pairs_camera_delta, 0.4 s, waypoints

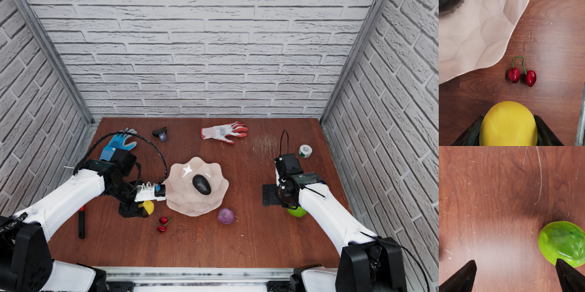R 208 182 843, 0 34 94, 100 1 0, 82. L -247 205 810, 33 58 75, 8 77 -63, 51. Camera 870, 1 -63 -77

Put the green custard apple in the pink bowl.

R: position x=+74 y=+26 z=-19 rotation rx=+0.9 ry=+5.2 rz=+6.7 grip=+5 | L: position x=+0 y=+0 z=+0 grip=-18
